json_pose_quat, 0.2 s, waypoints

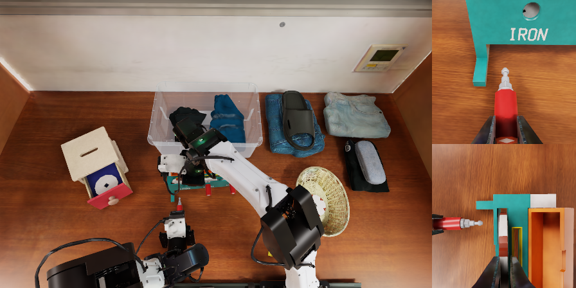R 315 81 122, -4 40 -92, 100 9 -1, 6. L 218 99 25, 90 6 -42, 8 -100 3, 16. Camera 60 -15 820, 47 -1 -88, 0 -100 1
{"right": {"position": [0.315, 0.081, 0.122], "rotation": [0.153, -0.662, -0.721, -0.135], "gripper": 0.006}, "left": {"position": [0.218, 0.099, 0.025], "rotation": [0.011, -0.843, -0.042, -0.536], "gripper": 0.016}}

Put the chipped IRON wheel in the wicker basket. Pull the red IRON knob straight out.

{"right": {"position": [0.318, 0.083, 0.175], "rotation": [0.152, -0.665, -0.718, -0.135], "gripper": 0.000}, "left": {"position": [0.224, 0.097, 0.015], "rotation": [0.032, -0.839, -0.035, -0.542], "gripper": 0.000}}
